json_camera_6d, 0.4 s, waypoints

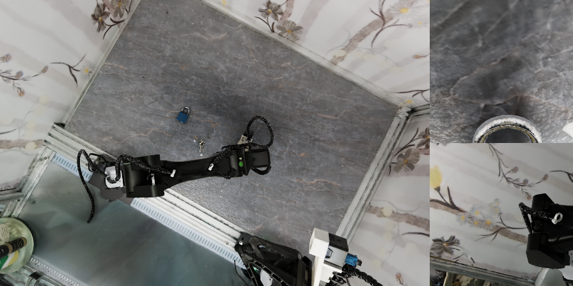R 65 180 392, -75 -63 19, 38 -18 91, 44. L 86 71 889, 13 11 99, 91 39 -16, 31. Camera 920, 1 -5 -100
{"right": {"position": [0.065, 0.180, 0.392], "rotation": [0.540, -0.754, -0.375, 0.378, -0.181, 0.908], "gripper": 0.044}, "left": {"position": [0.086, 0.071, 0.889], "rotation": [0.404, -0.914, 0.045, 0.905, 0.392, -0.162], "gripper": 0.031}}

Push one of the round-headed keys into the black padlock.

{"right": {"position": [0.065, 0.180, 0.392], "rotation": [0.539, -0.754, -0.374, 0.377, -0.181, 0.908], "gripper": 0.044}, "left": {"position": [0.061, 0.052, 0.903], "rotation": [0.381, -0.923, 0.056, 0.925, 0.380, -0.024], "gripper": 0.019}}
